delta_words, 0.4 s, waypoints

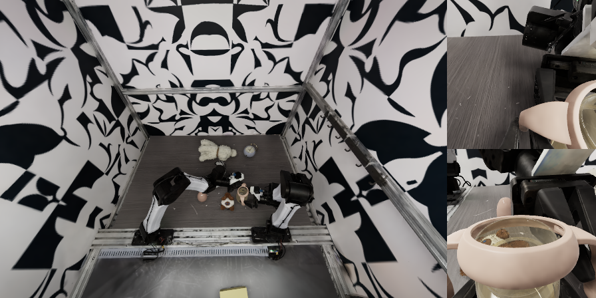R 115 840 336, -97 12 22, 22 0 97, 67. L 115 819 395, 95 33 0, 0 2 -100, 9. Camera 893, 0 77 64, 100 0 0

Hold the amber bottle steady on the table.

R right 0 close 10 L left 6 down 19 near 2 tipnear 2 ccw 1 tipleft 2 close 9
